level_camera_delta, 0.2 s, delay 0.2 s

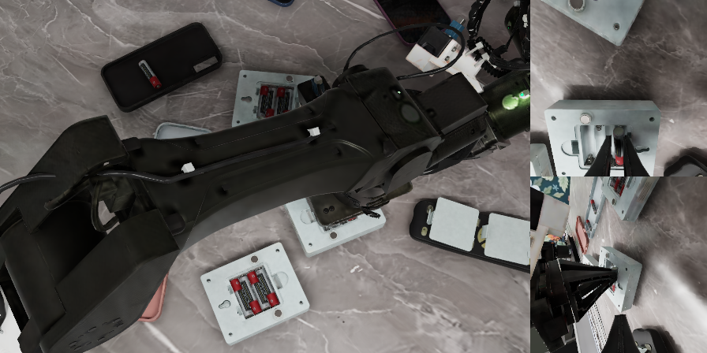R 147 652 270, -81 53 -26, 44 83 33, 0. L 65 684 236, -8 98 16, 93 1 38, 14. Camera 723, -3 94 35, 100 3 0

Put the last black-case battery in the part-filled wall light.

R500500500 L496472506502499494501
